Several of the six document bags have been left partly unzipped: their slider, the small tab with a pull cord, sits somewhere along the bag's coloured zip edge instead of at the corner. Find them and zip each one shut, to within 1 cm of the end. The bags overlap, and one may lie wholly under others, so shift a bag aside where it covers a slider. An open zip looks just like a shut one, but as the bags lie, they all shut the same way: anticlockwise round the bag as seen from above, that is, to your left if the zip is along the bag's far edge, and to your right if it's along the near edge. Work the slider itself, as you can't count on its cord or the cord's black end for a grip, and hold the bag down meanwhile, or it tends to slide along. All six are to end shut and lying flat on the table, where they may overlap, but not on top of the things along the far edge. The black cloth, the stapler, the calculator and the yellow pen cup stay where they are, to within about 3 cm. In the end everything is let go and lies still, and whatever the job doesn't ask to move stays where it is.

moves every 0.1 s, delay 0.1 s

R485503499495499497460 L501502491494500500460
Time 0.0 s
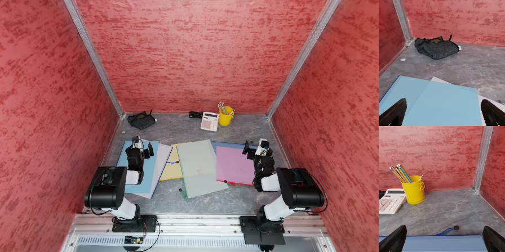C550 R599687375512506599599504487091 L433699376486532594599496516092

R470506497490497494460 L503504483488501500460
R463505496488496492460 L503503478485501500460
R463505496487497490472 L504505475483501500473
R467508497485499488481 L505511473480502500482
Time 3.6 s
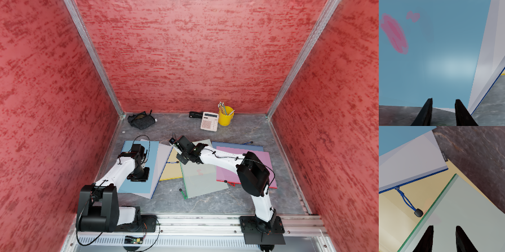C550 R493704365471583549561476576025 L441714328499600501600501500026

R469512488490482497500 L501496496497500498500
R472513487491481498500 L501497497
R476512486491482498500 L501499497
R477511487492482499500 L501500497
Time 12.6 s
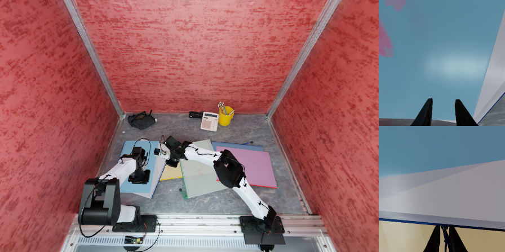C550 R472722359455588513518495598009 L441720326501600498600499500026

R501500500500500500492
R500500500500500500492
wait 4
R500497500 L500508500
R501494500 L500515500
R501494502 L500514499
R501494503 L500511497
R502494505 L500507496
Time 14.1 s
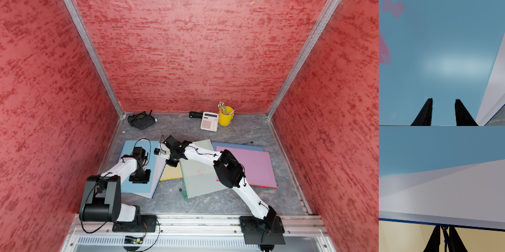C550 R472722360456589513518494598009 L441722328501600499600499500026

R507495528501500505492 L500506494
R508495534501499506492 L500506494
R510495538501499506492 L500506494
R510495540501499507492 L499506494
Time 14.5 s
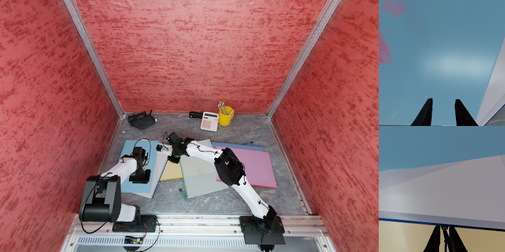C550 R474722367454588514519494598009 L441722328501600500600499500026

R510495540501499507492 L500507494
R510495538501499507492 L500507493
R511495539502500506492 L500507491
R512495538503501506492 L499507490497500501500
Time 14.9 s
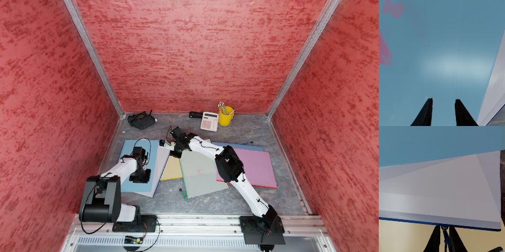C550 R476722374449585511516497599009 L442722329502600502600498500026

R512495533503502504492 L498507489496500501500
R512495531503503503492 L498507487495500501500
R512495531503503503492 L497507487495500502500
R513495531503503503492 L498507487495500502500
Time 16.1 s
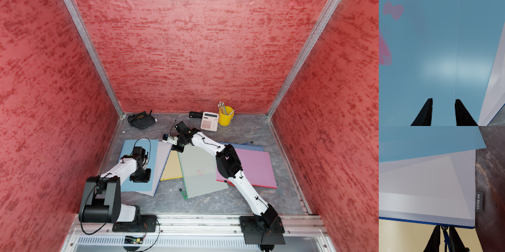C550 R477722384444582510515498599009 L442722330502600503600498500026

R511496520503503502492 L497507486494500502500
R510496519503503502492 L497507486494500502500
R509496518503503501492 L497507486494500502500
R508496515503503501492 L497507486495500502500
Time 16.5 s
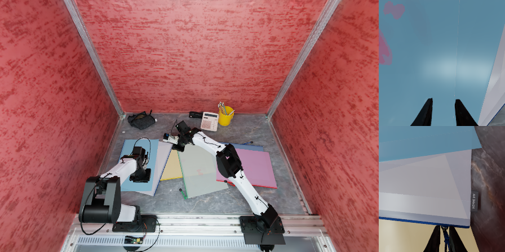C550 R478722385443582511516498599009 L442722330502600504600498500026

R506496512503502500492 L497507487495500502500
R504496509503502500492 L496507486494500502500
R501496506 L496507485494500502500
R499496504 L496507485494500502500
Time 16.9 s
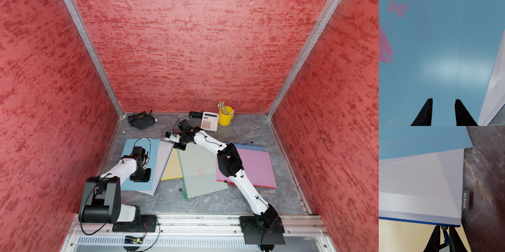C550 R480722388443581512517498598009 L442722331503600505600497500026

R498497502 L497507485494500502500
R497497501 L497507484493500502500
R496497500 L497507484493500502500
R496497500 L496507485493500502500
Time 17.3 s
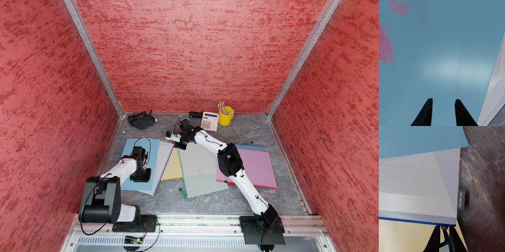C550 R481722389443581513518497598009 L442722331503600505600497500026

R496497499 L496507485493500502500
R496497499 L497507484493500502500
R496497498 L497507484493500502500
R496497498 L497507484493500502500
R495497496 L497507484493500502500
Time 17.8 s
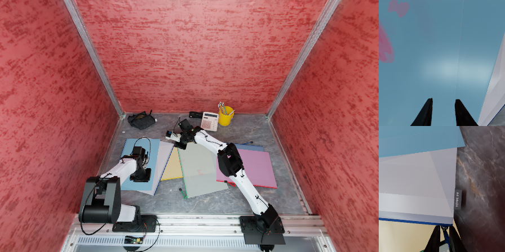C550 R481722390444581515519495598009 L442722331503600505600497500026

R495497495 L497507484493500502500
R495497495 L497507484493500502500
R496497496499499501526 L498501492493500502500
R497498497499499501526 L500495499493500502500
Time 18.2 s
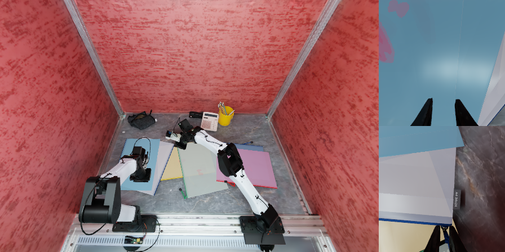C550 R481722390444582516519495598011 L442722331503600505600497500026

R497497496499499501519 L499482500494500502500
R496496492496497502500 L499470500496500502500
R498492491496497502500 L499460500
R500487491496497502500 L500455500
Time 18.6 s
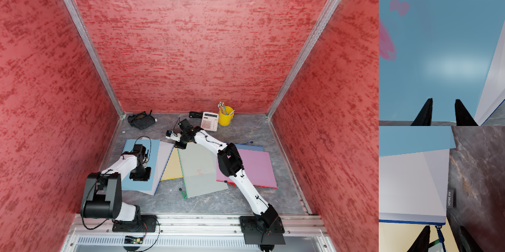C550 R482721392446582519521491597033 L442719331502600498600498500026

R502481490496497502500 L515460501503506497500
R503472490496498503500 L529468501505513493500
R509468491494502502500 L541477502506516491500
R513464493492507501500 L547481505507515490500
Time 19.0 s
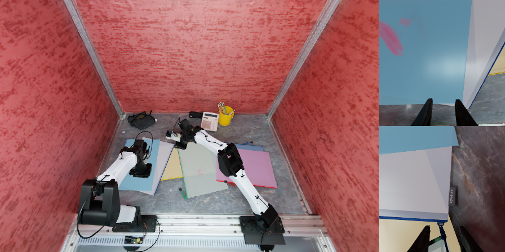C550 R483721391447583518520492598033 L446710331503600501600497493026

R519466494491511500500 L549481510509514490500
R527472497490514499500 L550481513510512489500
R533476497489516499500 L551481516511509489500
R537480496488517498500 L552481518511508489500
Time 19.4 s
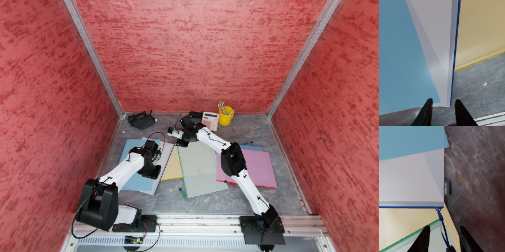C550 R487714391450584519528495596033 L460709331509600502596491475026

R527485495490513499500 L539483516509505491500
R529487495491513499500 L539485517508504491500
R532488493490514499500 L542487516508504492500
R540487494490516499500 L550487517509507491500
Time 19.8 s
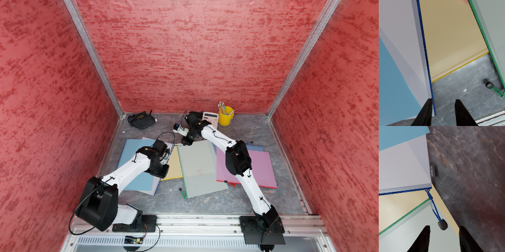C550 R496712392456587520540499591033 L471707333515599507593488467026

R530484497492513500500 L540486515508505492500
R533483498493513501500 L540486517508504491500
R535485497493514500500 L544486517508504491500
R543488494492516500500 L553486517509506491500
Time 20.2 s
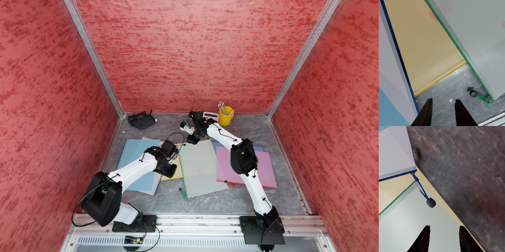C550 R507710393461589522552502585033 L481707335519598510590486459026

R533487496494513501500 L542486515508505492500
R534487497494513501500 L542486517509504492500
R534487498495513501500 L544486517509504492500
R540490496494514500500 L552487518510506491500
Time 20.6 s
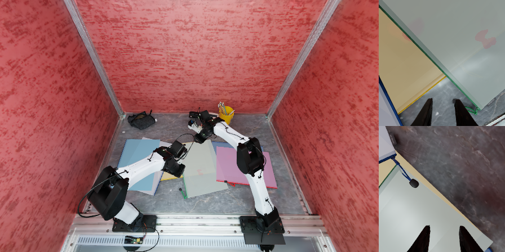C550 R519709393466591523563503578033 L493708337524596513587485452026

R531490496495511501500 L542486516509505492500
R533490497495512501500 L541486517509504492500
R535491495495513501500 L545486518510505492500
R541492494494514501500 L554487518511507492500
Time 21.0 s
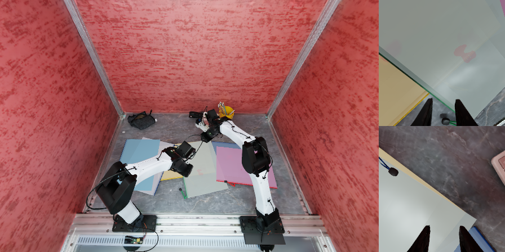C550 R530708395471593525571503570033 L504708339529595515582484446026

R532491495495512502500 L543486516509505492500
R533491497496512502500 L542486517510504492500
R534493494496512502500 L545486518510505492500
R540495494495514501500 L554487519512507492500
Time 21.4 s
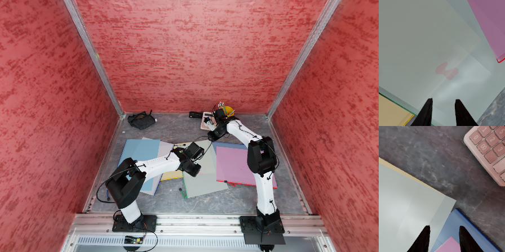C550 R542708395476594526579503561033 L515709341533593518578484439026

R530493496497511502500 L545487515510506492500
R532493498498512502500 L543487515511506492500
R533494496497513502500 L545487517512506492500
R538495496497515502500 L555488518514509491500
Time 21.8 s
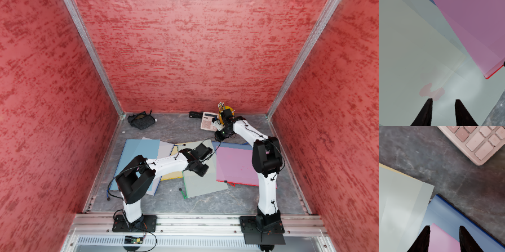C550 R553708396481595526586503552033 L526710343537591521574485434026

R529494498498512502500 L546487515512507492500
R531495497498513502500 L545487515513508492500
R532496498499514502500 L546488517514509491500
R538498497499516502500 L555490518516511490500
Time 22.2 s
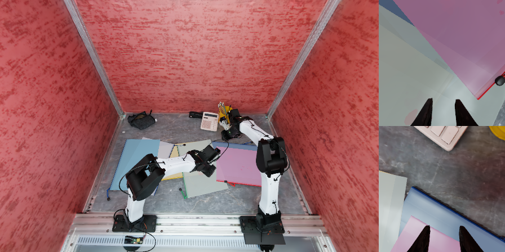C550 R564709396486595527591502541033 L537712345541588524568488428026

R544499499499519502500 L555494515517513490500
R546499500500520502500 L552494515519513490500
R540499500501519502500 L547491515519512490500
R534500499501518502500 L536485515516509490500
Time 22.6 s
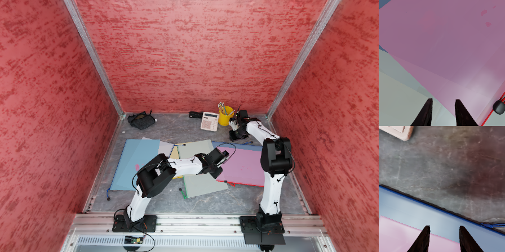C550 R578711397492596528597501524033 L548718346547584528559494420026

R528500499502517502500 L528479514512506491500
R523500500502516502500 L521476512509503492500
R519499499502514502500 L518478510507502493500
R515498500502513502500 L516480509506501494500
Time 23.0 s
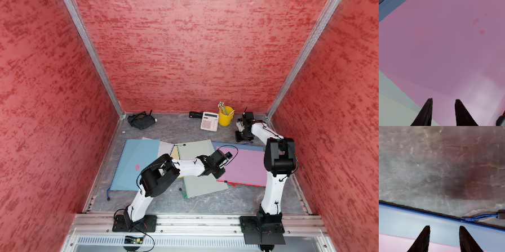C550 R588714397498595530600499509033 L552718348551580531555498416026

R512499499502512503500 L516480509506501494500
R510500498502511503500 L514483507505501495500
R509500497502510503500 L509490504503501496500
R509499498502510503500 L503497500
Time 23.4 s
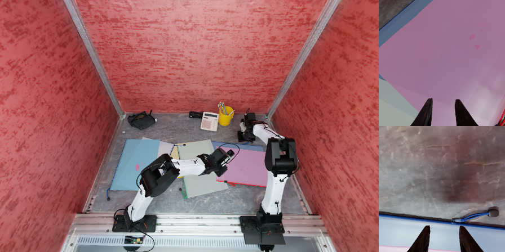C550 R592716398502595531600498500033 L556714350555576534554499416026

R508498499502510503500
R508497499502509502500 L499501499
R506497498501507503500 L499502498
R503497497500506503500 L499502498
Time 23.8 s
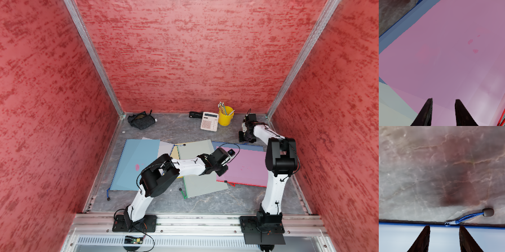C550 R595717398505594533600497493033 L557713351556575535554500416026

R502496497500504503500 L498502498
R500496497500503503500 L498502498
R500496497500503503500 L498502498
R500496497500503503500 L498502499
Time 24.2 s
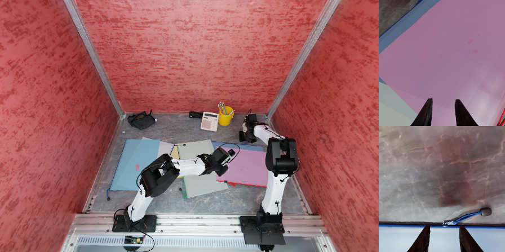C550 R595717398506594533600497491033 L557713351556575535554500416026

R500496497500502503500 L498502499
R499497497 L498502499
R498497497 L498502499
R497499497
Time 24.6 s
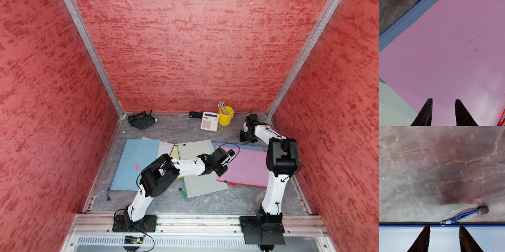C550 R596716398506594533599498489033 L556713350556575535554500416026

R497501497
R498502497
R499502498
hold
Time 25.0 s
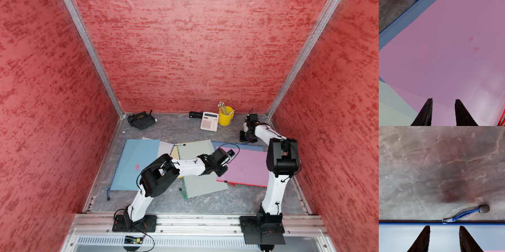C550 R596716398504594533599499489033 L556714350555576535554500416026

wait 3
R503507503 L500506500
R505513506 L500511500
R506514506 L500512500
R505518506 L501512501
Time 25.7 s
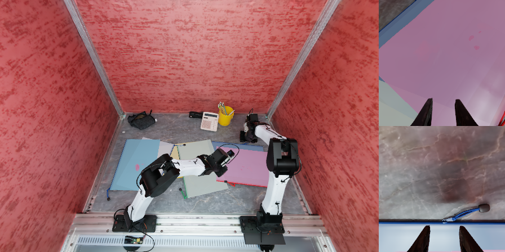C550 R596716397504594533599500488033 L556715350555576535554500416026

R503522505 L502511501
R501526504 L501512501
R501526502 L501512501
R501525502 L500513500
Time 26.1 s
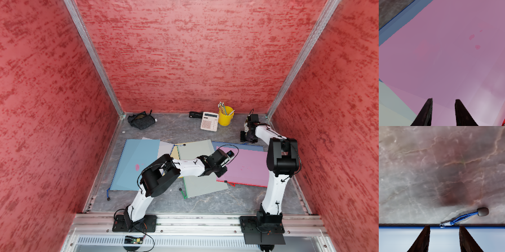C550 R597717398504594534599500488033 L556716350556575535554500416026

R501523503 L500514500
R501522503 L499516500
R501523502 L500516500
R501521502 L500514500
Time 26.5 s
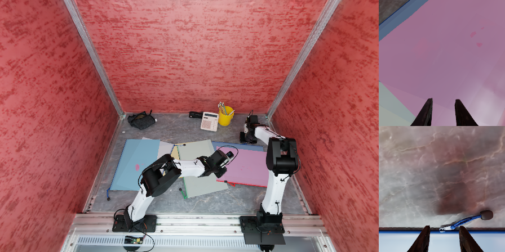C550 R597719399504594534599500488033 L556718350556575535554500416026

R501519502 L501510501
R501517502 L501508501
R501516502 L501507501
R501516501 L501507501
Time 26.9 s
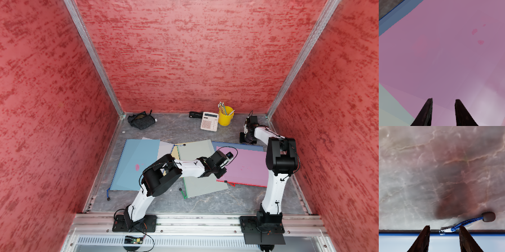C550 R597721399504594534599500488033 L556719350556575535554500416026

R501514500 L500508500
R501508500 L500507500
R501503501 L500504500
R500503500 L499503500
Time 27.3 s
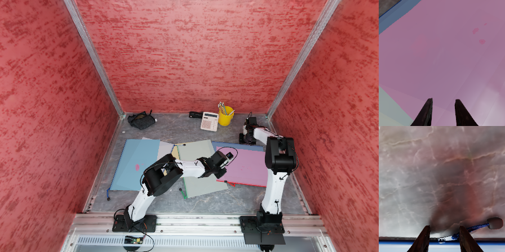C550 R597724399504594533599500489033 L556720350556575535554500416026

R500503499 L499503500
R500503498 L499503499
R500503498 L499503499
R500502498 L498502499
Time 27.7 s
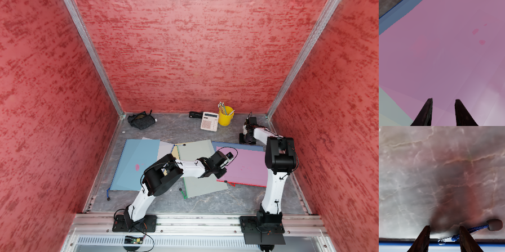C550 R597724399504594534599500489033 L556720350556575535554500416026

R500502498 L498502499
R500502498 L498502499
R500502498 L499502499
R500502498 L498502499
R500502498 L498502499
R500499498 L498502499
R500495498 L498502499
R500495496 L499502499
R499496494 L499502499
R499496491 L498502499
R499497488 L499502499
R499497488 L499502499
R499498488 L499502499
R499499489497501500500 L499502499
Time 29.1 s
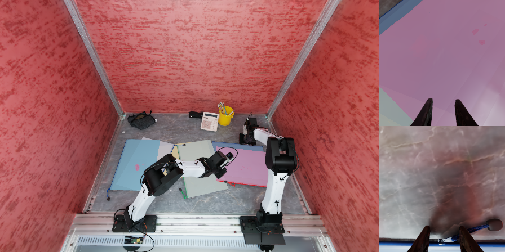C550 R597724399504593536599500489033 L556720350556575535554500416026

R499500488496501500500 L499502499
R499500488496501500500 L499502499
R499500488496501500500 L499502499
R499499488496501500500 L499502499
R499500488496501500500 L499502499
R498499488496501500500
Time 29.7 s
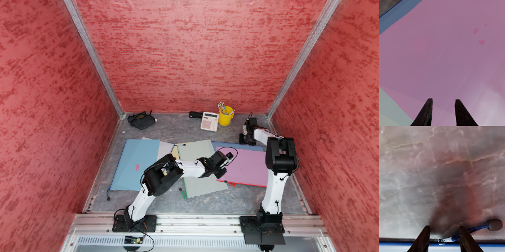C550 R597724399504593536599500489033 L556720350556575535554500416026

R498499489497501500500
R498499491497500500500
R499499493
R500499496
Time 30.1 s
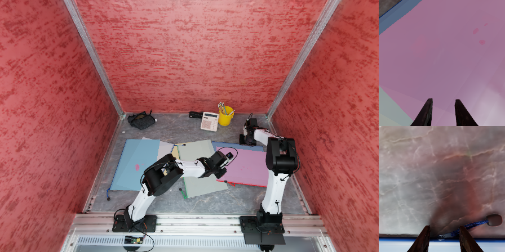C550 R597724398504593535599500489033 L556720350556575535554500416026

R500499496
R500499497
R499499497
hold
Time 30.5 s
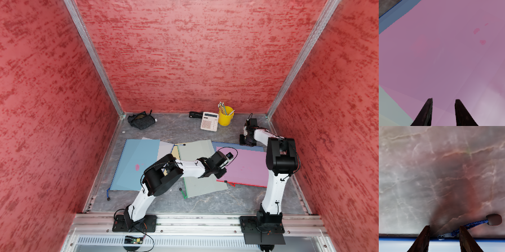C550 R597724397505594534599499488033 L556720350556575535554500416026

hold
hold
hold
hold
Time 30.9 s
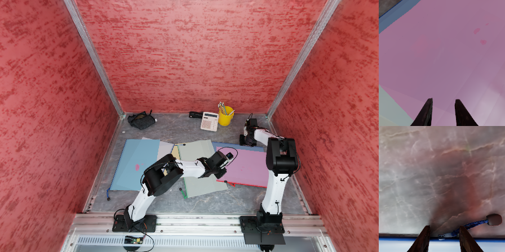C550 R597724397505594533599499488033 L556720350556575535554500416026

R500499501500500500467
R500499501500500500467
R500499503501500500486
R500499503501500500486
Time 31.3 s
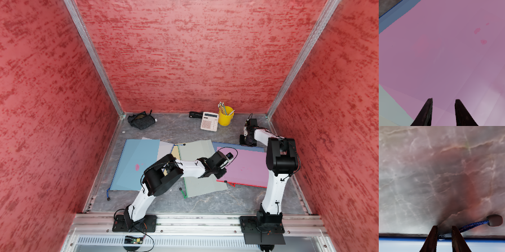C550 R597724396505594533599499488015 L556720350556575535554500416026

R500499503501500500486
R500499503
R500499503
R500499503
R500499503
R500499503
R500499503
R500499503
R500499503
R500499503
R500499504
R500499504
